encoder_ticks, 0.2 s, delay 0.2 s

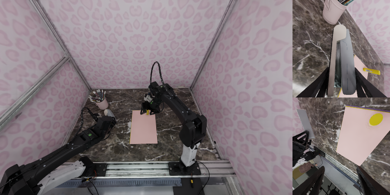R joints 26 109 108 -82 -28 14, 306 -64 200, -12 49 -87, 23 -84 -50, 73. L joints -36 60 35 -20 -28 -71, 284 199 130, 77 2 -64, 48 -68 55, 54. Camera -47 -60 802, 64 0 -77, -1 -100 0
2338,3284,3272,1120,1726,2202,73,1640,2735,2442,1824,1729,1242,54

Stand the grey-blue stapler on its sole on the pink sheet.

2354,3315,3299,1115,1731,2213,73,1521,2760,2414,1919,1689,1149,44
